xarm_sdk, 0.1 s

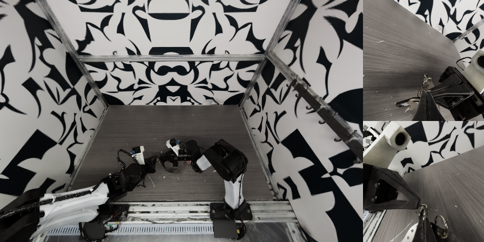R 249 45 104, -1 100 -10, 94 -2 -34, 2. L 238 79 125, 81 -46 -36, -17 -77 61, 2. Camera -54 -53 802, 63 -1 -78, -1 -100 1
right.set_servo_cartesian([249.2, 45.1, 104.3, -105.7, -69.1, 15.3])
right.set_gripper_position(16)
left.set_servo_cartesian([237.5, 78.7, 124.8, 120.5, -44.6, 37.9])
left.set_gripper_position(17)

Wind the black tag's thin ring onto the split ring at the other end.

right.set_servo_cartesian([241.2, 44.2, 110.3, -99.4, -55.4, 9.1])
right.set_gripper_position(0)
left.set_servo_cartesian([236.0, 79.4, 126.4, 112.7, -49.2, 44.6])
left.set_gripper_position(0)
